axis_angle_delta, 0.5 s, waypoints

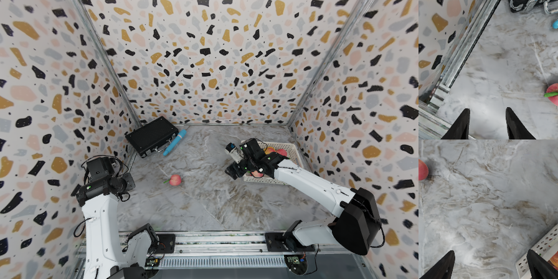R 298 -64 154, 37 43 -82, 69 -72 -7, 83. L 199 421 175, 42 24 -87, 51 -86 1, 40. Camera -57 65 790, 64 -2 -77, -1 -100 2

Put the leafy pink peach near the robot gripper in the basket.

right position: -1.6 19.9 -2.6; rotation: -0.08 -0.21 0.97 16.7; gripper: 8.3
left position: 0.0 0.0 0.0; rotation: -0.38 -0.04 0.92 0.1; gripper: 4.0
